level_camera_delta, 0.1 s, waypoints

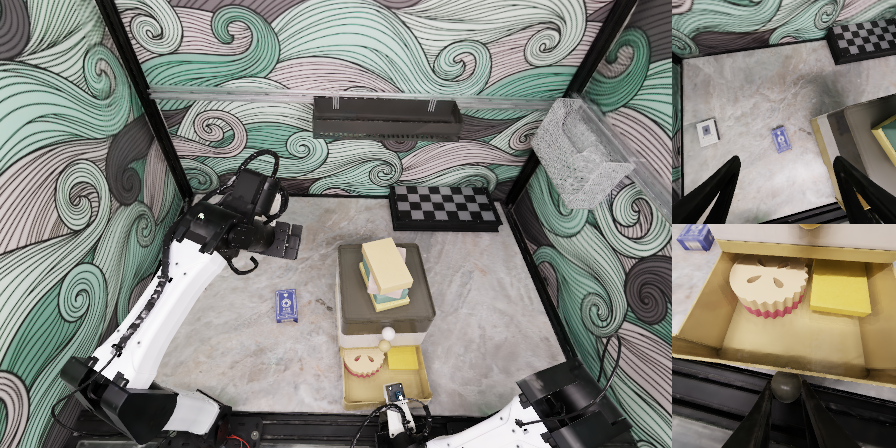R 135 841 181, -15 70 69, 98 0 21, 28. L -115 573 456, 16 80 57, 97 -4 -22, 91. Camera 877, 2 75 66, 100 -2 0

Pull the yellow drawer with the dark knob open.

R503498463489500496494 L500500500500500500501
